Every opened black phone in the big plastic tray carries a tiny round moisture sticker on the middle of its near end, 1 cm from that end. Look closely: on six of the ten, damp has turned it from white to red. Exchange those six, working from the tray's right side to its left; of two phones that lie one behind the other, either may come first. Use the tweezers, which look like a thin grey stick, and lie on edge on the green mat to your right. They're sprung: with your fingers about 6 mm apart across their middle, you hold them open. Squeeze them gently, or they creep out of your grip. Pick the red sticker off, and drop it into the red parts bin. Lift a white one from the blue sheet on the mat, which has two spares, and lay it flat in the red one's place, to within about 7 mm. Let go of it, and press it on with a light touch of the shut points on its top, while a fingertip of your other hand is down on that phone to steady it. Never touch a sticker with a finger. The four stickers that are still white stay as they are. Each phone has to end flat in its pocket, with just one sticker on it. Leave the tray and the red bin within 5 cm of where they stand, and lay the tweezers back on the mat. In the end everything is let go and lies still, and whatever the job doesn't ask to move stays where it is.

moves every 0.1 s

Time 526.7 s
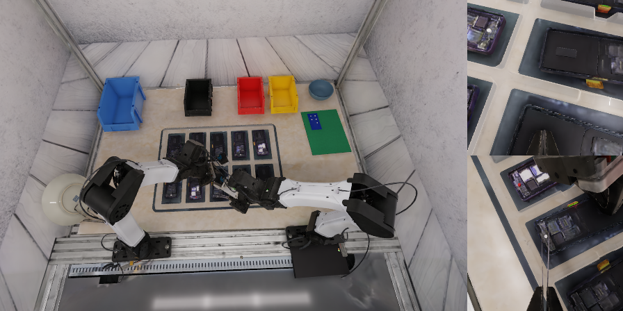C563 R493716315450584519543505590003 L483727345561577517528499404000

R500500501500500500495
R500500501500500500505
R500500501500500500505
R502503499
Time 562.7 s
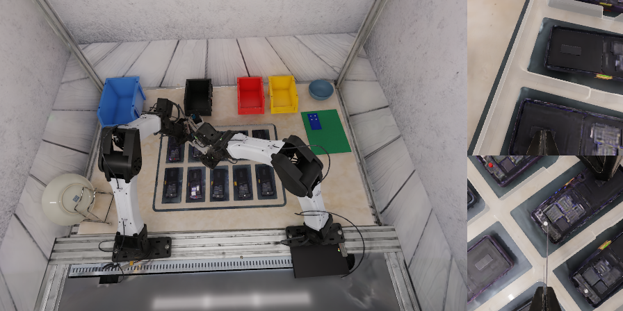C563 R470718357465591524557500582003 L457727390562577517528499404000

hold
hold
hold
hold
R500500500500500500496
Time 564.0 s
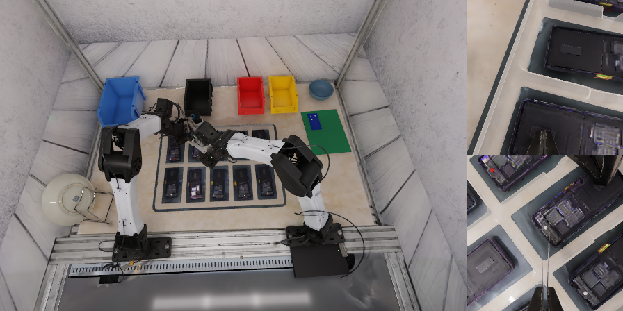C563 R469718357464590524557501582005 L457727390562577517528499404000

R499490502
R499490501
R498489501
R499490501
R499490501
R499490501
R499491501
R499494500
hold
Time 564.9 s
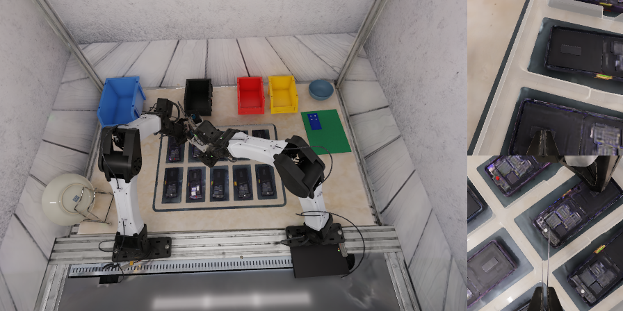C563 R469715357463589525557501582005 L457727390562577517528499404000

hold
hold
hold
R500501500500500500495
R500500500500500500495
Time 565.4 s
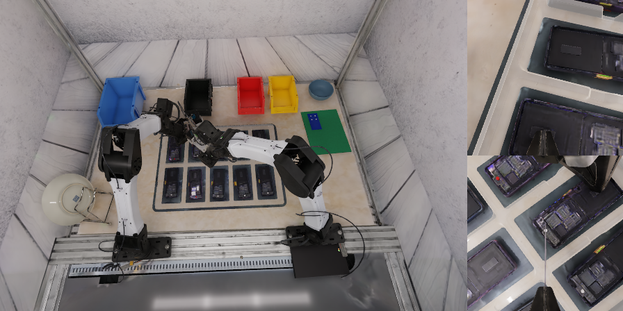C563 R469715357463589525557501582001 L457727390562577517528499404000

R500500500500500500504
R500500500500500500505
R501504499499500499500
R502507499
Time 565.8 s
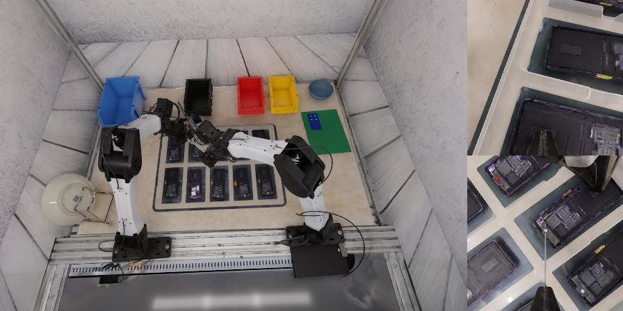C563 R469715357463589525557501582002 L457727390562577517528499404000

R503509498498501498500
R504512497498501498500
R504515496497501497500
R505517496496502497500
R505517496497502497500
R505517496497502497500
R505517496497501497500
R506517497497501497500
R506517497497501497500
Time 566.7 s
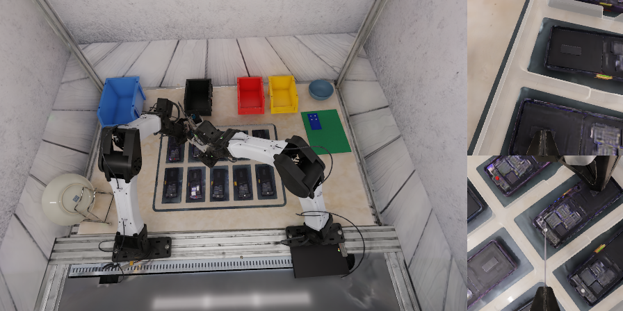C563 R469715357463590525558501582002 L457727390562577517528499404000

R505516496497501497500
R503514497497501497500
R502510498
R501506499
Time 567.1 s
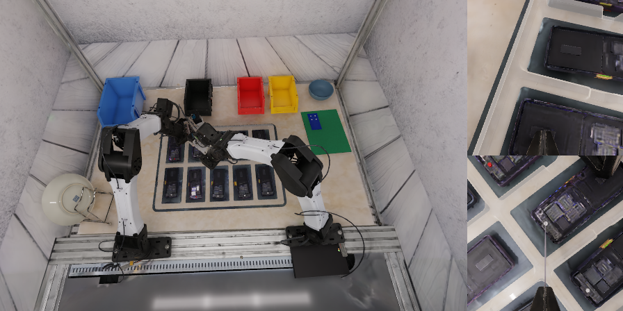C563 R470719356465591523558502581002 L457727390562577517528499404000

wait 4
R498495502501500501500 L501488506504500500500
R495490504502500503500 L502474513509500499500
R494489505502500503500 L502472514509500498500
R492481507504500505500 L502463514511500498500
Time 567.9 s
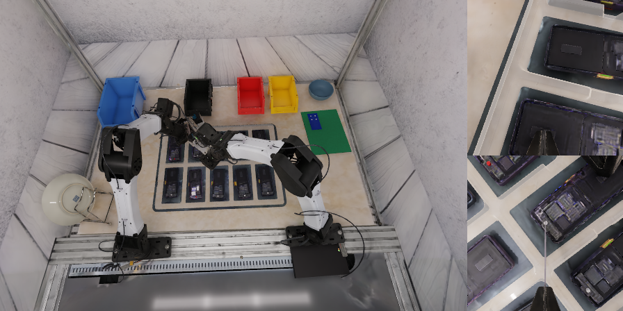C563 R470719356465591523559502581002 L458727390560578517528500404000

R489473508505500506500 L502454516513500497500
R486463510507500508500 L502444517515500496500
R484454512508500510500 L504435516516501494500
R489448502507499508505 L501432503514501493500
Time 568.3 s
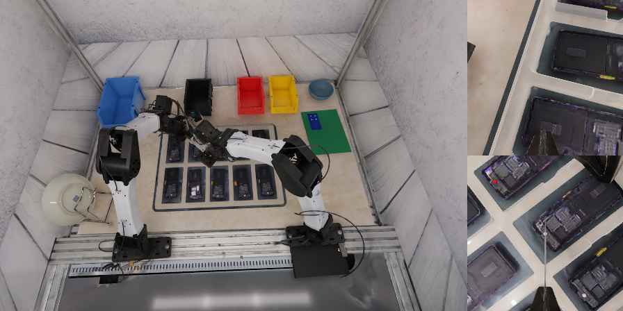C563 R468715358463589525559502581002 L457722391558578522529506404000

R494443491505497506505 L498434489511502493500
R499448476503495504505 L493445474507502494500
R500455464503493503500 L491454467505502494500
R501466460502492501500 L490462467504502494500
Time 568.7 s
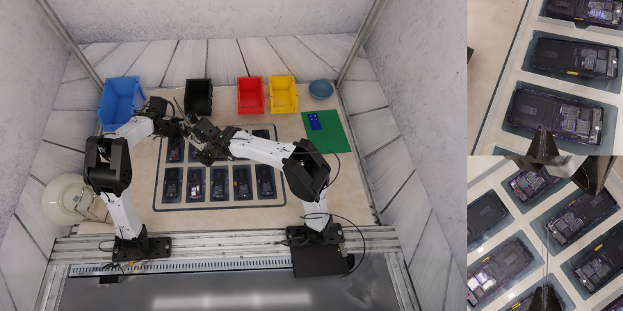C563 R467705354460588525556502583004 L455714383558578522529506404000

R505480456500492499500 L488467468504502494500
R508488456499492498500 L489468469505502494500
R510490458499492498500 L490469470505503494500
R508489457500492498500 L491469469506503494500
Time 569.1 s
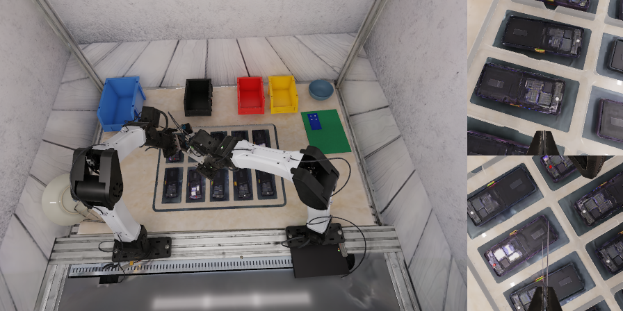C563 R469704340462590519548502587004 L450714369557580518530500405000

R506487457501492499500 L491470469506503494500
R505489459501493500500 L492472469505503493500
R506495460500493499500 L492476469505503493500
R506499464500494499500 L492480470505503493500
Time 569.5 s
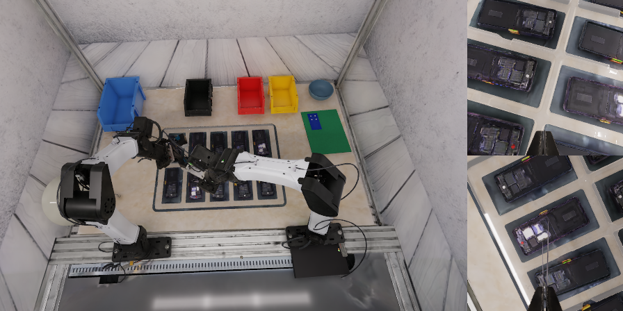C563 R471705325464592513539502592004 L445714355555582515530497405000

R505501468500494499500 L494481473505503493500
R503504477501495500500 L497484480506503493500
R501504486501496501500 L501487488506503492500
R500503492502497503500 L502489493507503492500
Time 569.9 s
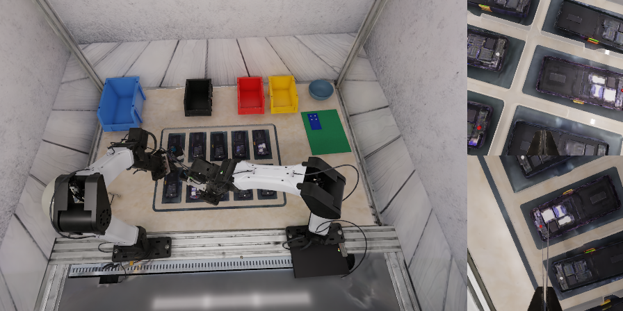C563 R473710317468594509535503594004 L442716345555583512530494405000

R496501495502497504500 L503488498508503492500
R495498496503497504500 L504483505509503492500
R494497498503497504500 L506481510511503492500
R494499499503498504500 L507481514511502491500
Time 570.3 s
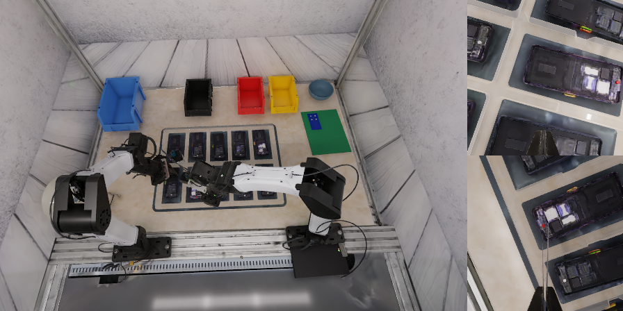C563 R473712316467594509534503594004 L441720341555583509529492405000

R495502500502498503500 L507484513511502491500
R496503500502498503500 L507486513510502491500
R495504500502498503500 L507487513510502491500
R496506500502498502500 L507487514509502491500
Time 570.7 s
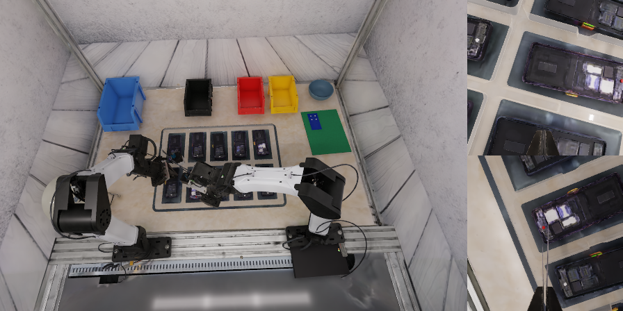C563 R472714316466594509534503594004 L441721341555583511529493405000

R496504500502498502500 L507485513509502491500
R496501499502498502500 L508483513508501492500
R497499499502498502500 L508481513508501492500
R497498499502498502500 L508481513508501491500
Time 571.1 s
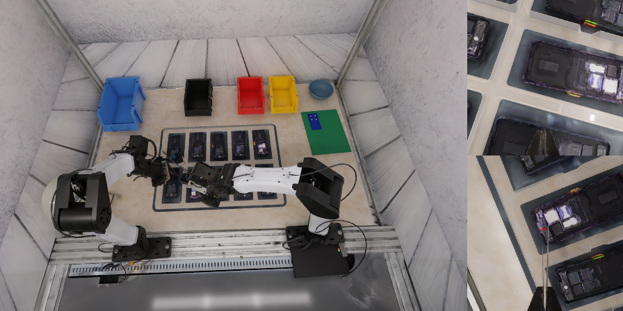C563 R472715317466594509534503594004 L441722341555583511529494404000

R498498499502498502500 L508481512508502492500
R498499499 L508481512508502492500
R498498499 L507482511507501492500
R497496500 L506483510507501493500
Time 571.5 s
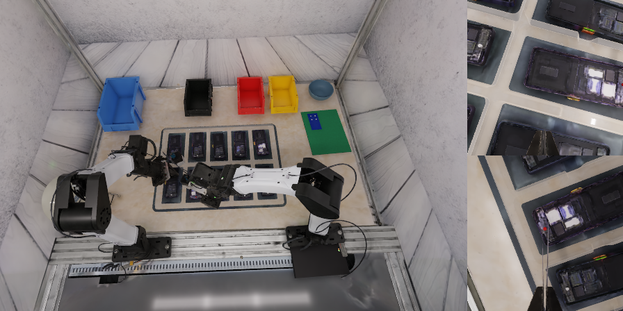C563 R472716316465593509533502595004 L442721342558581512528494404000

R498495501 L504485509506501495500
R499496501 L503489507504501497500
R500496501 L502495504
R500497500
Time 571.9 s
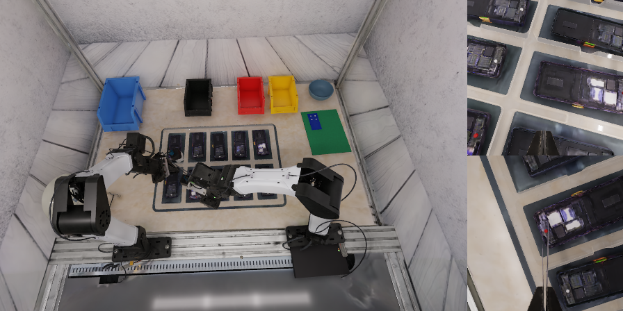C563 R471715316465593510532502595004 L443717345561577516527498404000

R500497500 L499502499
R500497500 L499502499
R500497500 L499502499
R500497500 L499502499
L499502499
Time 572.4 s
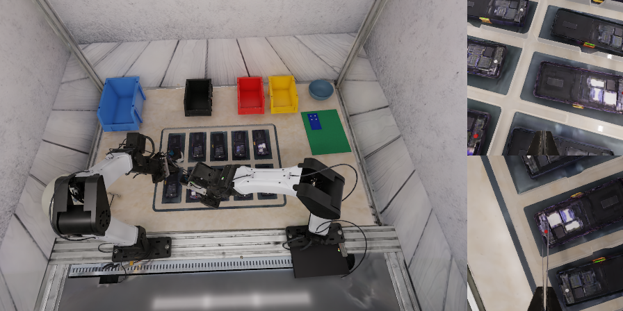C563 R471715316464593510532502595004 L443717345561577516527498404000

L499502499
L499502499
L499502499
L499502499
R502504499499501499500
R504506499499501498500
R505509498498502497500
R506510498498503497500
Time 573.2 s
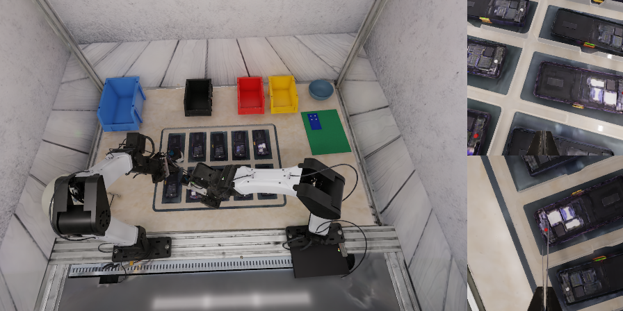C563 R472715316465593510532502595004 L443717345561577516527498404000

R506511498498503497500
R506512498497503497500
R504510499498503498500
R502507499498502498500
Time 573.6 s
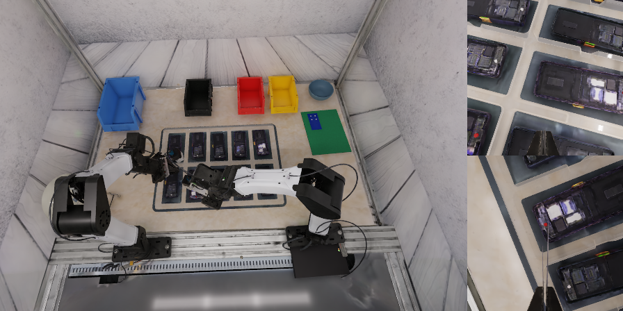C563 R473717315466594509534503594004 L443717345561578516527498404000

R502507500
R501506500
R501506500
R501506500
R501506500
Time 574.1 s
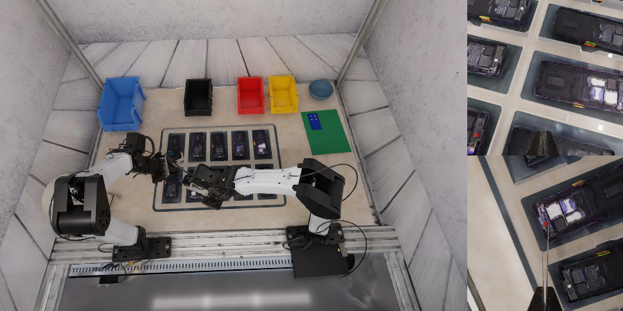C563 R473717315466594509534503594004 L443718345561578516527498404000

R501506500
R501505500
R501504500
hold
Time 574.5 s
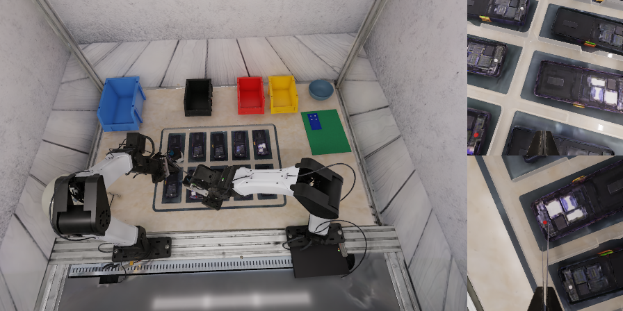C563 R474718315468594509535503594004 L443718345561578516527498404000

hold
hold
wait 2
R500500500500500500496
hold
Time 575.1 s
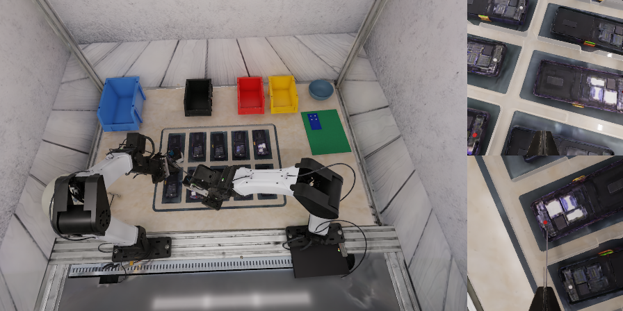C563 R474718315468594509535503594002 L443718344561578516527498404000

R500500500500500500504
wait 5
R496495502501500502500
R493490503501500504500
R489482504502500506500
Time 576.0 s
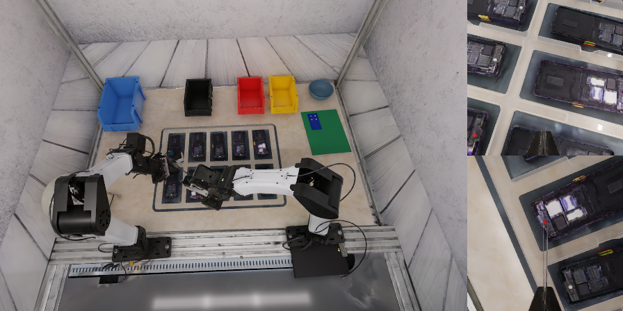C563 R473718315467594509535503594003 L443718344561578516527498404000

R485474505503500508500
R492461511503500508500
R501452517502501507500
R513455525502504505500
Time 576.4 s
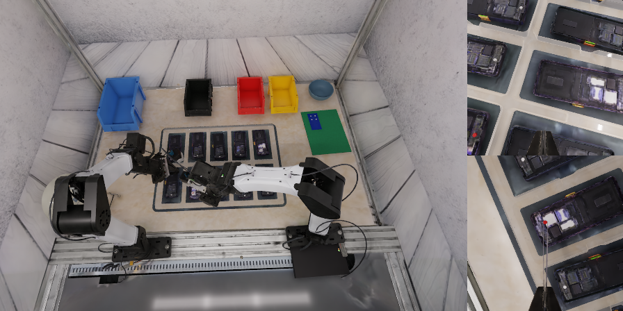C563 R472711318464593510536503593003 L443718344561578516527498404000

R522461533502507505500
R527472533502508503500
R529481532501508502500
R528485531501508502500
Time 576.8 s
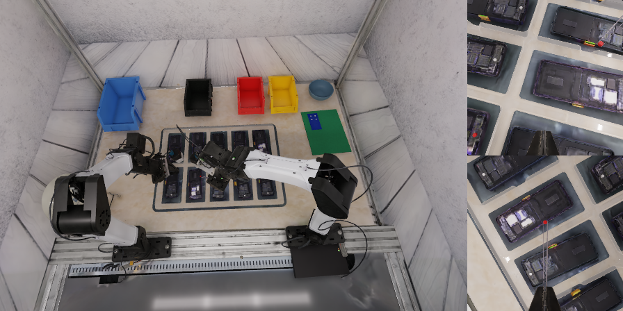C563 R480705331465592516547503588003 L443718344561578516527498404000

R528486531501508502500
R528487532501508503500
R528488531502508503500
R527488531502508503500
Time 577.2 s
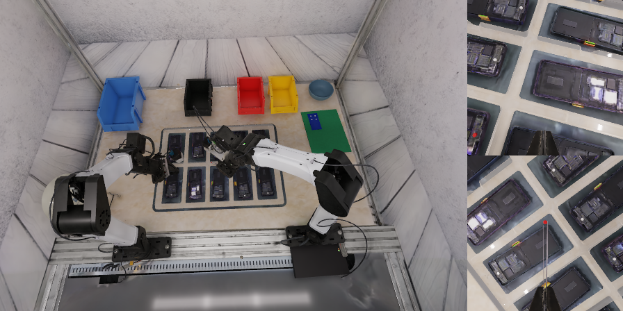C563 R487704341467592520557503582003 L443718344561578516527498404000

R527488531502508503500
R527489532502508503500
R526488533502508503500
R524487534502508503500
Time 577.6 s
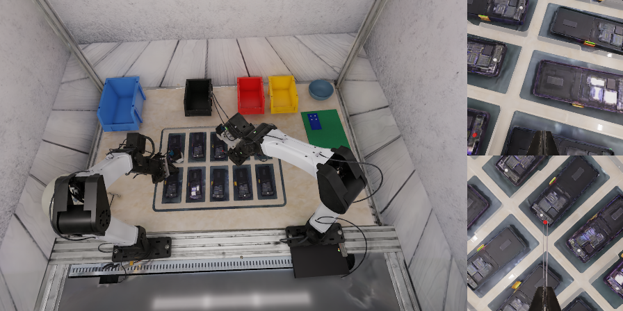C563 R498704354470592524568502573003 L443718344561578516527498404000

R522486536502508503500
R521488537502508503500
R521492537502508502500
R522495536501508501500
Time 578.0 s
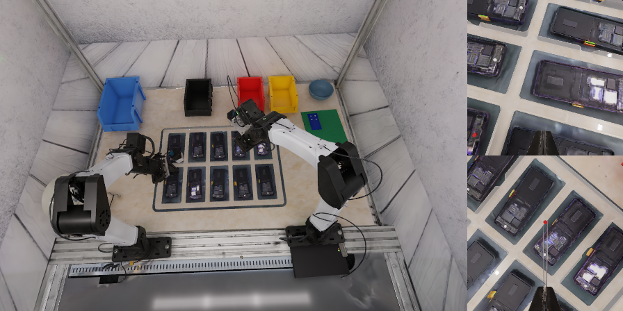C563 R506701366473592529576502565003 L443718344561578516527498404000

R522494536501508501500
R522493537501508501500
R523493538502509501500
R522494537502509501500
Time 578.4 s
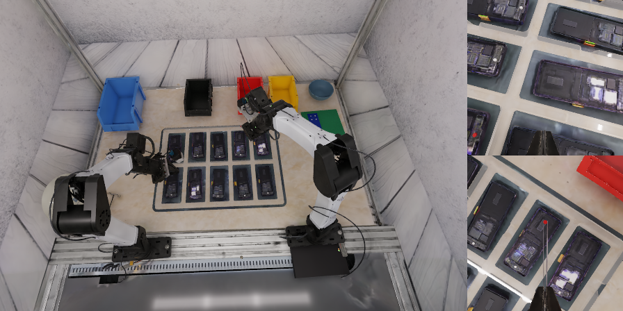C563 R513701379476592533583502555003 L443718344561578516527498404000

R521495538502509501500
R521495540501509501500
R521495541501509501500
R518498542501510500500
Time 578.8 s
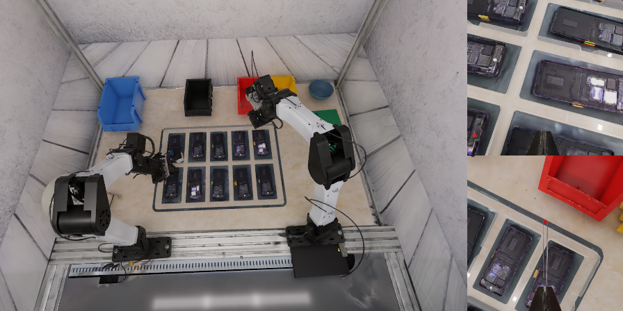C563 R520701392479591535589502546003 L443718344561578516527498404000

R514501542501511500500
R510502540501510500500
R506506534501508500500
R505507527501507500500
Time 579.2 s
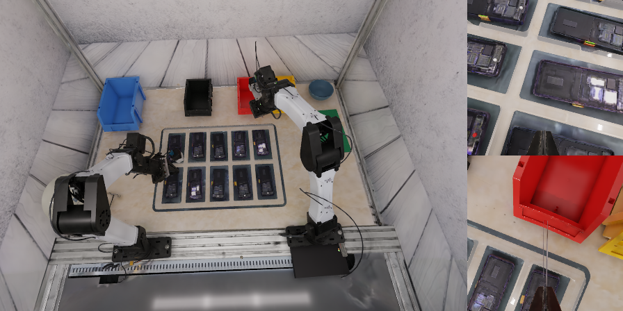C563 R521703404482591537592503539003 L443718344561578516527498404000

R504508522501505500500
R503506519501504500500
R503503515501504500500
R504502511502503500500
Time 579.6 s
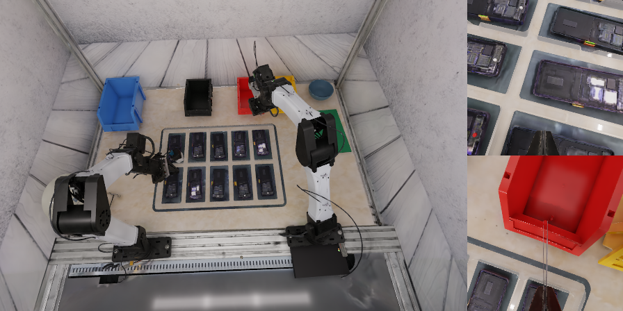C563 R521706409483591537593503536003 L443718344561578516527498404000

R504503508
R503505508
R503507509
R503510509
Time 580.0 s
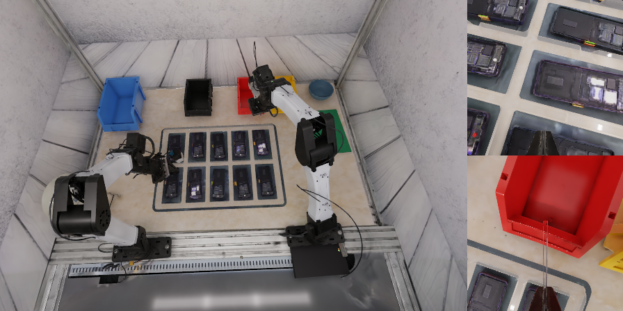C563 R521707409483591537593503535003 L443718344561578516527498404000

R504510509
R504507508
R504505506
R504504505
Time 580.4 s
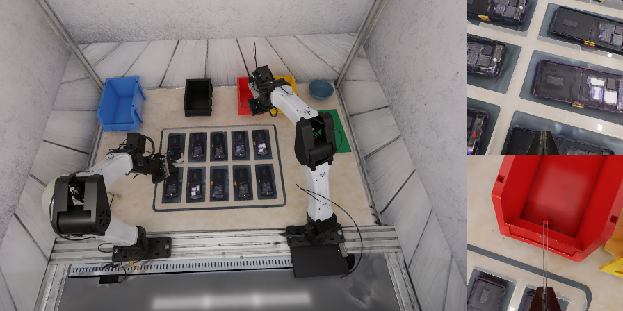C563 R521709410483591538594503535003 L443718344561578516527498404000

R504505504
R504504504
R504504504
R504503503
